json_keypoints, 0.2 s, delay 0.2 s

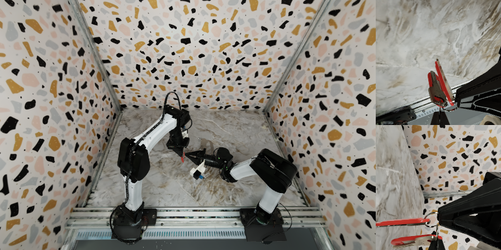R 257 56 157, 29 96 -3, 12 0 99, 2. L 253 90 171, -27 -18 -95, -25 -94 25, 2. Camera -144 77 874, 64 -3 -76, -1 -100 3
{"right": {"points": [222.1, -59.3, 161.1, 255.5, 55.5, 146.2, 258.1, 55.5, 167.6]}, "left": {"points": [285.5, 111.5, 285.0, 250.6, 79.9, 174.1, 255.9, 100.1, 168.7]}}

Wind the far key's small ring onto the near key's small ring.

{"right": {"points": [224.5, -57.4, 160.9, 257.5, 57.5, 146.9, 259.9, 57.5, 166.8]}, "left": {"points": [285.5, 111.2, 285.1, 250.9, 80.2, 174.0, 255.9, 98.9, 169.0]}}
